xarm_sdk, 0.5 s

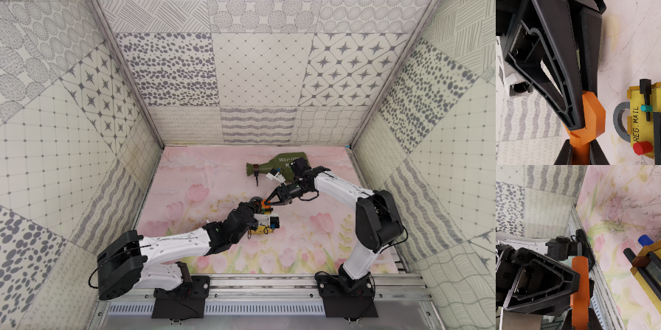R 252 -18 188, -31 90 -32, 28 -24 -93, 10. L 248 19 183, 79 -49 -37, -46 -7 -88, 14. Camera -128 62 882, 63 0 -77, 0 -100 0
right.set_servo_cartesian([252.0, -18.0, 187.7, -109.1, -10.5, 22.5])
right.set_gripper_position(90)
left.set_servo_cartesian([247.5, 18.6, 183.2, -112.6, -16.6, -115.1])
left.set_gripper_position(132)

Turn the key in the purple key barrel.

right.set_servo_cartesian([252.1, -18.0, 187.8, -109.0, -10.4, 22.5])
right.set_gripper_position(224)
left.set_servo_cartesian([246.7, 18.6, 182.4, -112.8, -16.1, -115.1])
left.set_gripper_position(0)
